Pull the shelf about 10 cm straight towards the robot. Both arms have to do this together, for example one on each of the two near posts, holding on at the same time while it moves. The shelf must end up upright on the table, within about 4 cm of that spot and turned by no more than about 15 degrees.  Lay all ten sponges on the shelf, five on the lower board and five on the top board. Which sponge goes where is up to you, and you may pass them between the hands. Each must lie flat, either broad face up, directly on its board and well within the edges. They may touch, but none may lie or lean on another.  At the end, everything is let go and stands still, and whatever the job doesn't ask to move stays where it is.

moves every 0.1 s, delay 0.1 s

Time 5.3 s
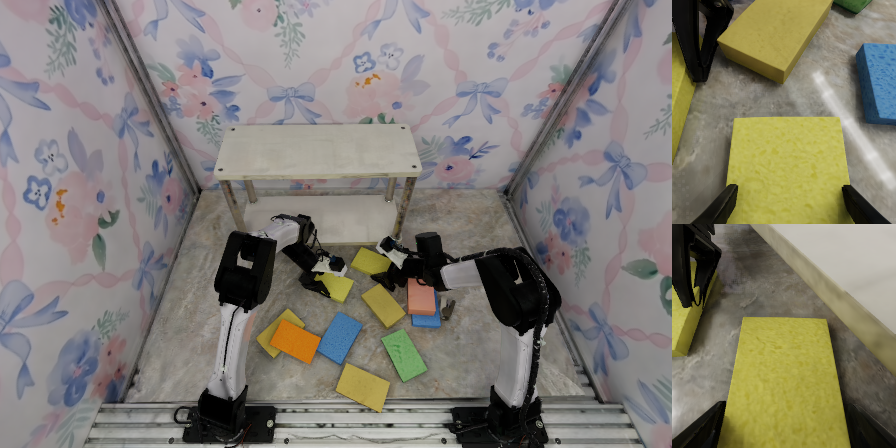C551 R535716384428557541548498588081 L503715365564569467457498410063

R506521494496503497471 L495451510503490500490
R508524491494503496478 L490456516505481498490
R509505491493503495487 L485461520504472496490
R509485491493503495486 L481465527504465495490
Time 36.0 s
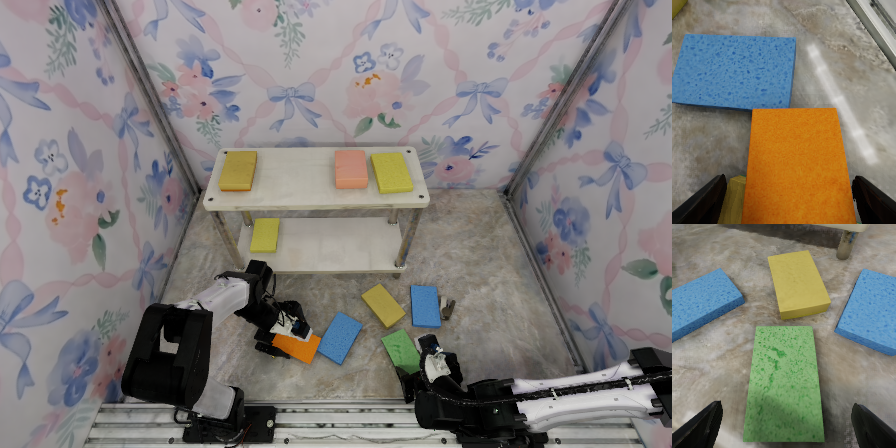C551 R549706311470564571593501538091 L478711325557581484462509408091

R480525505498497505500 L497512497498499500475
R486519503498498505500 L497510496498499500478
R490515500498498504495 L497510496497499500466
R494515498498499502495 L497509495496499500477
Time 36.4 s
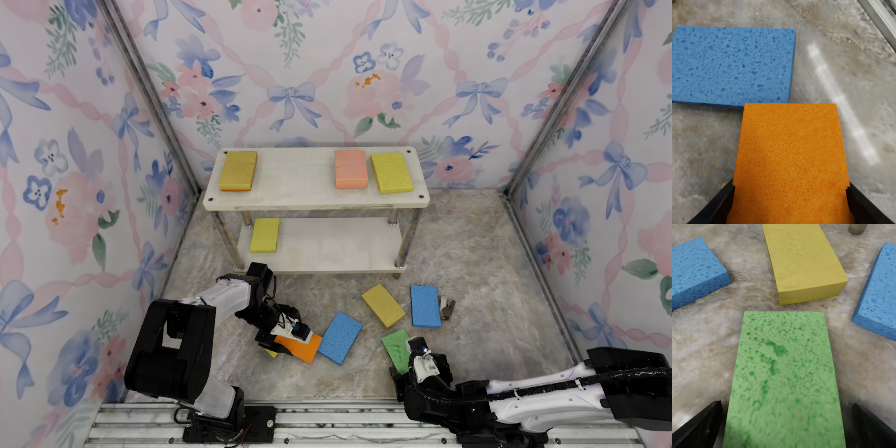C551 R548716313472565571593499538090 L478713324557581485461510408063

R496512498498499501476 L496493492495499501484
R501515496497498499479 L496476490494499501487
R505518494495498496467 L496464490494498501487
R508520493494498494478 L496458492495498501487
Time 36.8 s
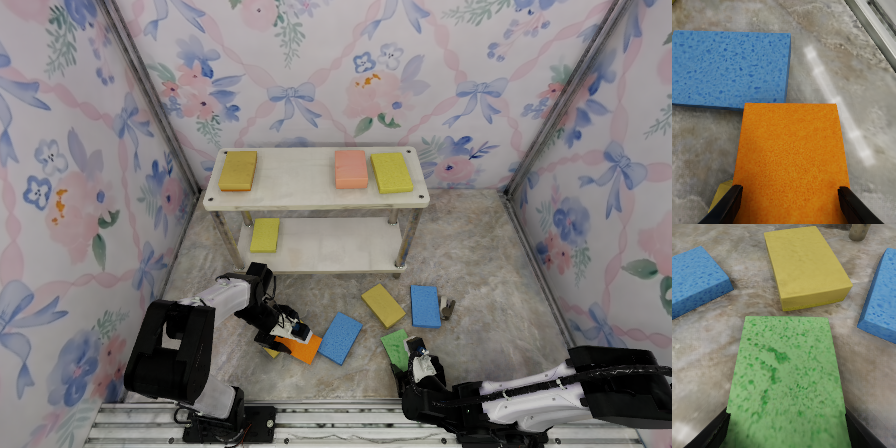C551 R546716315471561574593500537062 L478710324557581483461508408057

R513508491492498490487 L497451489490490500490
R519496490491497486488 L498444486486482498490
R515482490492497488488 L498433487485473497490
R509472493494497492490 L497426489485467496490
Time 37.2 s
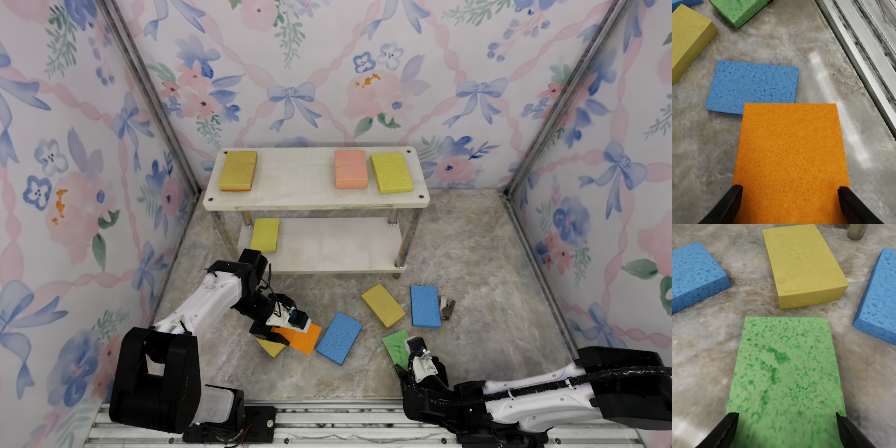C551 R548715314472563572593497538057 L478694324559580488469508405057

R488467506496498497490 L496421494485462495490
R470465518497499500490 L495419498485458494490
R456466535498502501490 L491420506487454494490
R446466544499502503490 L488423513489451495490
